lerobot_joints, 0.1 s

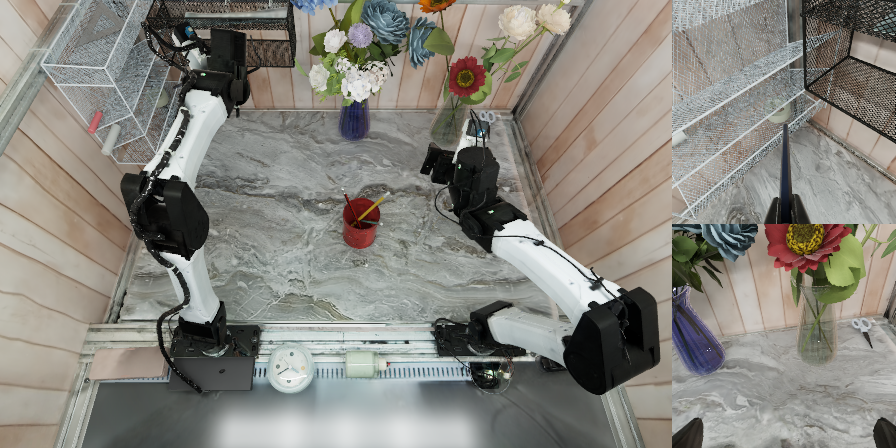R joints 22 64 41 4 26 14, 367 -236 252, 95 -8 -30, -11 -99 -10, 94. L joints -10 111 112 -40 -51 -28, 512 346 326, 61 68 -40, 71 -69 -8, 6. Camera -158 26 881, 48 0 -88, 0 -100 0
{"right_j1.pos": 22.3, "right_j2.pos": 63.9, "right_j3.pos": 41.1, "right_j4.pos": 4.2, "right_j5.pos": 25.7, "right_j6.pos": 13.8, "right_grip.pos": 100, "left_j1.pos": -10.3, "left_j2.pos": 110.6, "left_j3.pos": 111.6, "left_j4.pos": -40.4, "left_j5.pos": -51.4, "left_j6.pos": -27.7, "left_grip.pos": 6}

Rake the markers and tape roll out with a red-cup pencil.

{"right_j1.pos": 22.3, "right_j2.pos": 63.9, "right_j3.pos": 41.1, "right_j4.pos": 4.2, "right_j5.pos": 25.7, "right_j6.pos": 13.8, "right_grip.pos": 100, "left_j1.pos": -10.2, "left_j2.pos": 110.4, "left_j3.pos": 112.2, "left_j4.pos": -39.7, "left_j5.pos": -51.4, "left_j6.pos": -27.5, "left_grip.pos": 0}
